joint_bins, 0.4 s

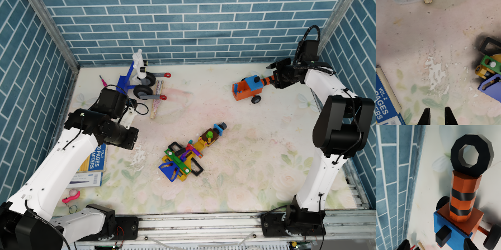R joints -7 120 97 -27 -22 66, 551 -310 129, 64 30 -71, -65 -30 -70, 54. L joints -17 70 62 -62 1 1, 251 223 162, 32 -11 -94, -32 -95 1, 16. Camera -100 31 833, 51 0 -86, -2 -100 -1

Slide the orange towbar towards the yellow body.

128 129 120 137 128 128 151 128 128 128 128 128 128 46
